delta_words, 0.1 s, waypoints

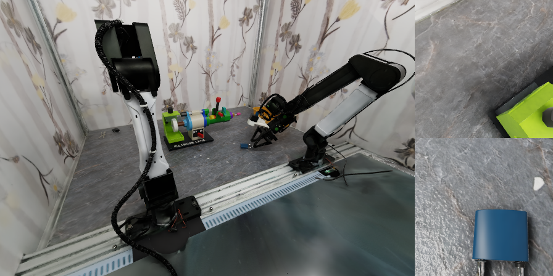R 223 396 679, -70 72 -3, 3 7 100, 52. L -266 171 727, 19 71 68, 98 -7 -20, 35. Camera 430, 0 48 88, 100 0 0

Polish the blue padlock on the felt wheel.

R left 35 down 6 away 11 tipaway 1 cw 2 open 1 L right 0 tipaway 0 open 1
